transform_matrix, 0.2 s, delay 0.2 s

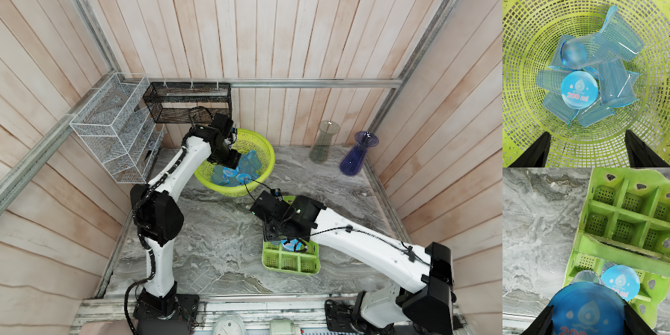R 211 -41 171, 32 5 -95, 18 -98 1, 58. L 470 151 193, 39 -13 -91, -31 -95 0, 71. Camera -51 28 799, 63 4 -77, 6 -100 0
right matrix: 0.929 0.182 0.322 0.211 0.174 -0.983 0.055 -0.041 0.326 0.005 -0.945 0.171; gripper: 0.058
left matrix: 0.865 -0.313 0.392 0.470 -0.287 -0.950 -0.125 0.151 0.411 -0.004 -0.912 0.193; gripper: 0.071

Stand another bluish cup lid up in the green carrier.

right matrix: 0.928 0.180 0.326 0.215 0.172 -0.984 0.054 -0.041 0.330 0.006 -0.944 0.167; gripper: 0.017
left matrix: 0.826 -0.437 0.356 0.476 -0.409 -0.899 -0.155 0.153 0.388 -0.018 -0.922 0.183; gripper: 0.070
